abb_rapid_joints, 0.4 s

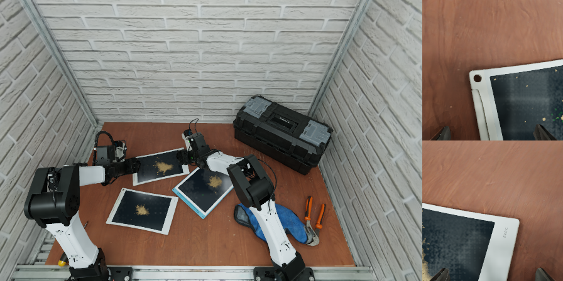R joints 34 137 97 1 -8 13, 505 64 39, 55 54 -64, 51 -82 -25, 70. L joints 6 108 52 6 13 -7, 444 303 31, 65 -18 -74, 3 -96 26, 71. Camera -122 -56 891, 64 0 -77, 0 -100 1
T_ROB_R: MoveAbsJ [34.2,137.5,97.0,1.0,-7.6,12.6], vmax, fine, tool0;
T_ROB_R: g_MoveTo 70.5;
T_ROB_L: MoveAbsJ [5.9,107.7,51.9,6.1,13.2,-7.3], vmax, fine, tool0;
T_ROB_L: g_MoveTo 70.8;

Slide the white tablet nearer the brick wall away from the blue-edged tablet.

T_ROB_R: MoveAbsJ [34.7,139.0,95.1,4.8,-8.2,12.8], vmax, fine, tool0;
T_ROB_R: g_MoveTo 70.3;
T_ROB_L: MoveAbsJ [5.5,109.3,50.5,9.3,14.1,-7.9], vmax, fine, tool0;
T_ROB_L: g_MoveTo 70.6;
